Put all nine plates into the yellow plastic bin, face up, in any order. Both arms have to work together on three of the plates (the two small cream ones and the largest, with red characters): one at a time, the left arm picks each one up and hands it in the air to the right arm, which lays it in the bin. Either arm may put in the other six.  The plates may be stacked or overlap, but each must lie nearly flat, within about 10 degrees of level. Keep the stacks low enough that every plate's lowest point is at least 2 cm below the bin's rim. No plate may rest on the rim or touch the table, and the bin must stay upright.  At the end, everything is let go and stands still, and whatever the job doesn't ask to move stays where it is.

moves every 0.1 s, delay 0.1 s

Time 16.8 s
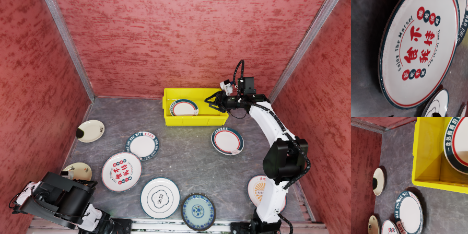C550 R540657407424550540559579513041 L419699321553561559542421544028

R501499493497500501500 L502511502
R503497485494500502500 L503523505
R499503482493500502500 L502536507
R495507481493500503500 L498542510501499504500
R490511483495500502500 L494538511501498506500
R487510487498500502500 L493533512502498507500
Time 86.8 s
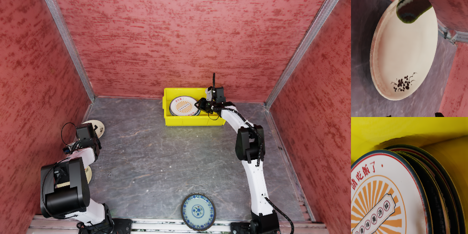C550 R537700444451563560583556509027 L398697381462562569470421554031

R516478499501502494500
R517473498500501496500
R516466487499496496500
R515461477499491495500
R511463457497486495500
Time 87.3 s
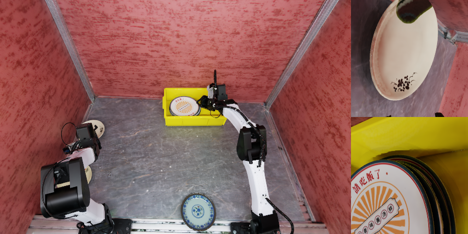C550 R540694444454563563585550512027 L398697381462562569470421554031

R507470440495482495500
R504484422492479495500
R503492414491478496500
R504499409490478498500
R504502408490478499500
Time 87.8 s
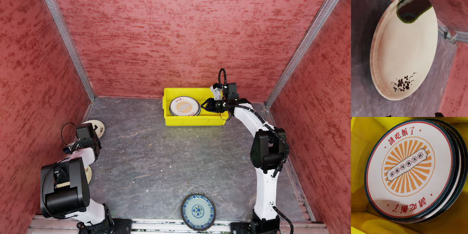C550 R542681421445566551583547529027 L398697381462562569470421554031

R504505408490478500500
R503506407490479501500
R503508405489479502500
R503509404488480503500
R503509404488480504500
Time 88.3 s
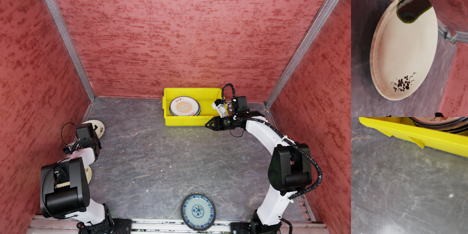C550 R543681388435569532574549545027 L398697381462562569470421554031

R502509403487481504500
R502510402486481505500
R502510401485481505500
R502512400483481506500
R501514400482481506500
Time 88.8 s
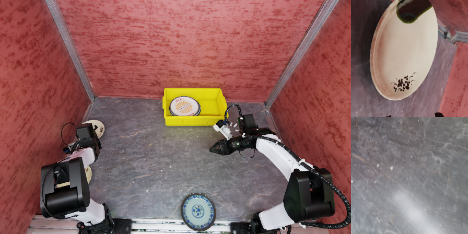C550 R545683355428568511561555557027 L398697381462562569470421554031

R500516411482483506500
R499516421482484506500
R497519440484487506500
R497522452485489505500
R495525463487493504500
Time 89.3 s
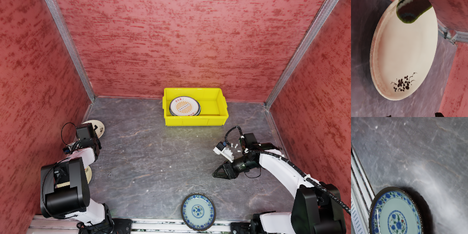C550 R546690331425566491548564560027 L398697381462562569470421554031

R494528471489495503500
R495520479491497503500
R496510485492499503500
R497502488492500503500
R498500486491500502500
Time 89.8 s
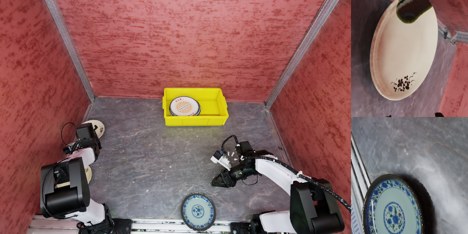C550 R545698326425564486544565561027 L398697381462562569470421554031

R498500484489500501500
R499501482488500501500
R499501484489500501500
R500501486490500501500
R500500490493500500500
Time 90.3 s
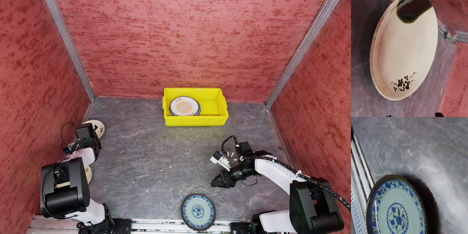C550 R544698325424562484543568559027 L398697381462562569470421554031

R500499494496500500500
R501500497
hold
hold
hold
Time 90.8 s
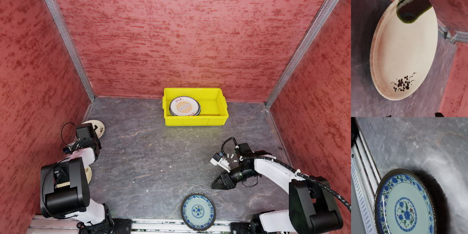C550 R544698322424561480543571555027 L398697381462562569470421554031

hold
R499512499
R498523496
R497535494
R495540496503500500500
R493535501505500501500
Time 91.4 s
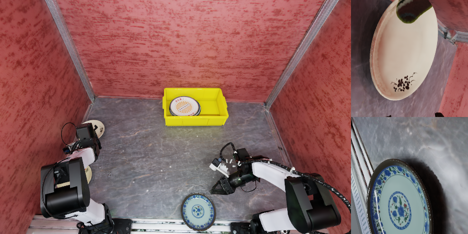C550 R544706318424561477543573553027 L398697381462562569470421554031

R492529506507500501500
R491521509508501502500
R491516508507501502500
R490511504506501501500
R491512500505501499500
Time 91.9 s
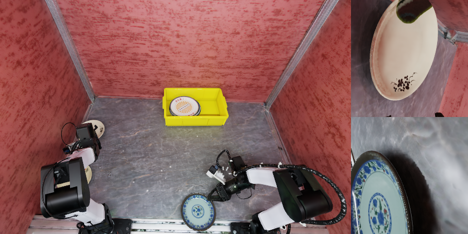C550 R542715315422559478541574553027 L398697381462562569470421554031

R492512496505501496500
R494512494504501494500
R495512494504502492500
R496512495503503492500
R500512498503503492491
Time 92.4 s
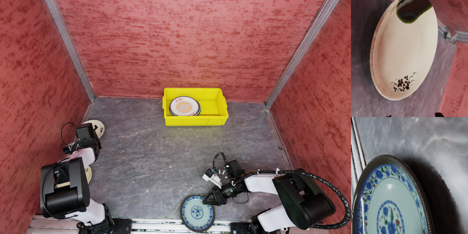C550 R536715311420555477536575556027 L398697381462562569470421554031

R503512502502504492491
R505512505502504492476
R505510505502503493481
R504506506503502495494
R504506507505501495495
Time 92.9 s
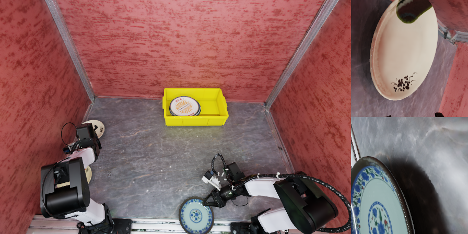C550 R536716309421557477539575553006 L398697381462562569470421554031

R504495506505501495495
R503484506505501495495
R503464507505500496495
R500446507504500498495
R499444508502502500495
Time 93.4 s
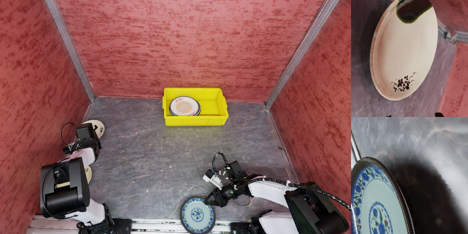C550 R537711310424562481543571556005 L398697381462562569470421554031

R501452506499504499495
R503464517496509498495
R503467533496514498495
R502466560499520500495
R501465578501523501495
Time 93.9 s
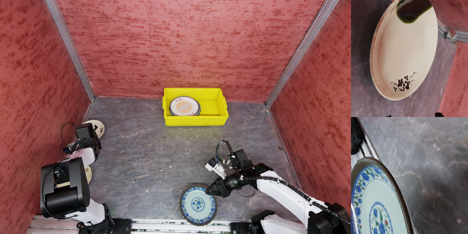C550 R537694317423562487548570553005 L398697381462562569470421554031

R501467590502524502495
R501466596504524502495
R501466599506524503495
R501466601507524504495
R502466602507524505495
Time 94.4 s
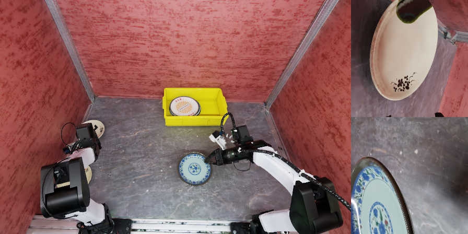C550 R537685349423563508562571535005 L398697381462562569470421554031

R502466604507525506495
R503465606507525507495
R503464606507525508495
R504464607507525509495
R504465607508525509495
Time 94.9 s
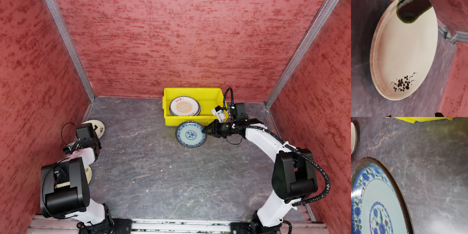C550 R536679386426560529566573517005 L398697381462562569470421554031

R504470607508524508495
R505475606507522506495
R505483601506520504495
R507491593505519502495
R508501571502516500495
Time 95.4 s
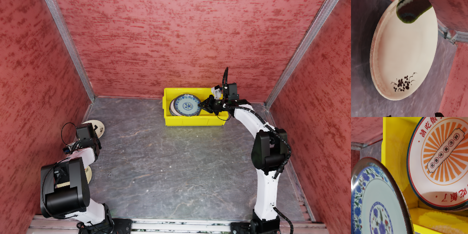C550 R534676424432555548564577503005 L398697381462562569470421554031

R508508553501514499495
R507514533500511499495
R505517522502508500495
R504506515504505500495
R503496514507503501495
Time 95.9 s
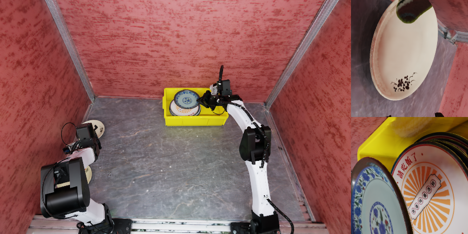C550 R535686438439560553565575491005 L398697381462562569470421554031

R502488515508503501495
R501486515509502501495
R502486514509502501495
R502486514509502501495
R501487513508502501495
